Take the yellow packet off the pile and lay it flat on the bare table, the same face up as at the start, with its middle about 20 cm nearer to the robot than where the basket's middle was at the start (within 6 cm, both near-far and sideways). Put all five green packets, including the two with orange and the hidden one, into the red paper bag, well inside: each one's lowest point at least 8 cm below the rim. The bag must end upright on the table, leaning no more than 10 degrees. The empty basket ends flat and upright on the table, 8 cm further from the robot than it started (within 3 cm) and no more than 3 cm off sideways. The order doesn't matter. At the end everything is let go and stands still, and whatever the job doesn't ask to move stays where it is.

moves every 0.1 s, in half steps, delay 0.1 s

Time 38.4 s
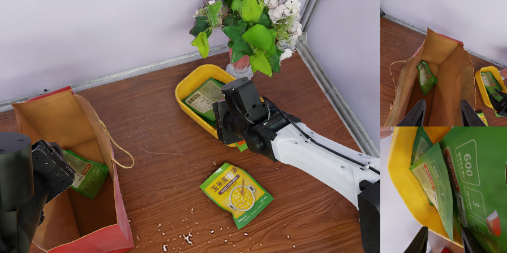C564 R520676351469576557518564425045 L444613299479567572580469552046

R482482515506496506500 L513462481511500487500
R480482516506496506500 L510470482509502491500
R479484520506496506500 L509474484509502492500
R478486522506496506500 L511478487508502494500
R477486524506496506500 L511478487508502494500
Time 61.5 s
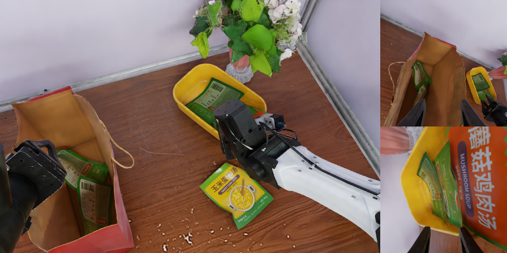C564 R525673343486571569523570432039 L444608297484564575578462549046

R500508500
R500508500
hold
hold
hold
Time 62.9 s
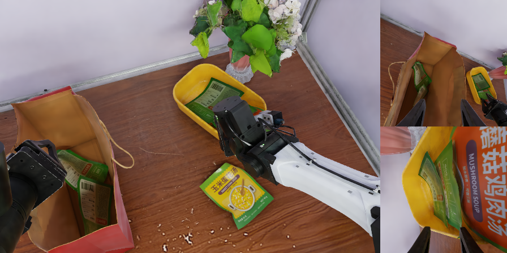C564 R524673345486571569523570433039 L444608297484564575578462549046

R489482522516500503500
R488482523520502504500
R488484523520502503500
R491486522520502503500
R496490518515504501500
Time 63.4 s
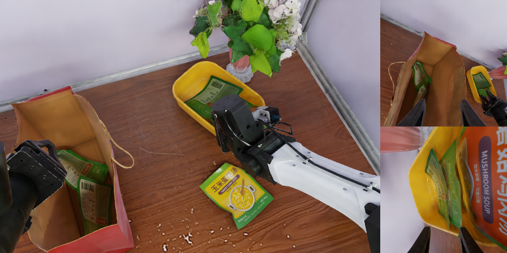C564 R522671349484566573522575437039 L444608297484564575578462549046

R499494515513504500500
R497498514513504500500
R498498512511504499500
R498500512511504499500
R498498512509504499500
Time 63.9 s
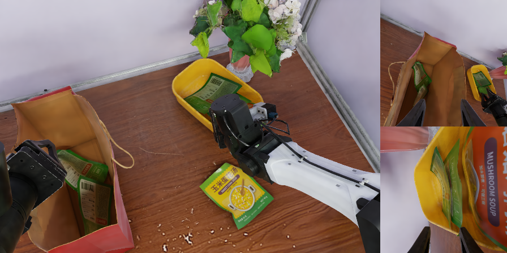C564 R520670352482561577521579442039 L444608297484564575578462549046

R499496510509504499500
R502496507507504498500
R503492505507504498500
R503490505506504500500
R503492503506504500500
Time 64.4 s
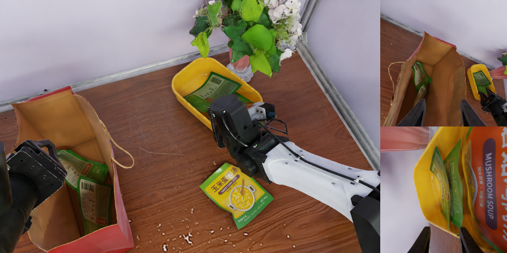C564 R520671353483560578522579443039 L444608297484564575578462549046

R501492503506504500500
R501494503504504499500
hold
hold
hold
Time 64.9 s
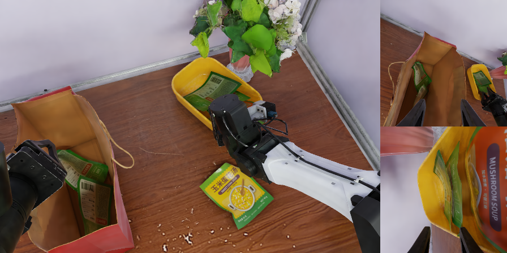C564 R520670354484558580521581445039 L444608297484564575578462549046

R499502497
R499502497
R499504497
R499502497
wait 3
R497502497
R493500496
R487498494
R485496495
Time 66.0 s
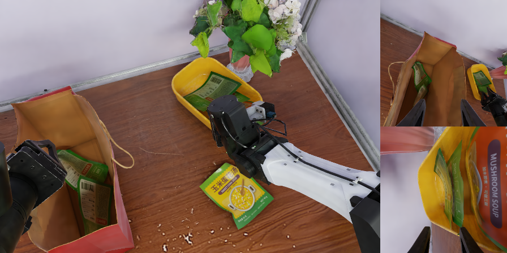C564 R519670353484558580521581445039 L444609297484564575578462549046

R485496495
R484496497
R487498496
R487500496
R493502496
